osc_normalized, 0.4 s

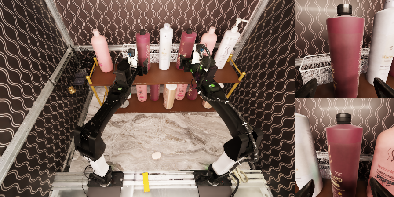R 515 -175 478, 99 12 7, 12 -99 0, 92. L 513 103 463, 95 -31 8, -31 -95 1, 91. Camera -122 51 907, 63 1 -78, -1 -100 -2

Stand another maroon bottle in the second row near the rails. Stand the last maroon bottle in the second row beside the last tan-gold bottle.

[0.290, 0.018, 0.008, -0.002, 0.000, 0.004, -0.99, 0.260, -0.098, -0.002, -0.002, -0.005, 0.000, -1.00]
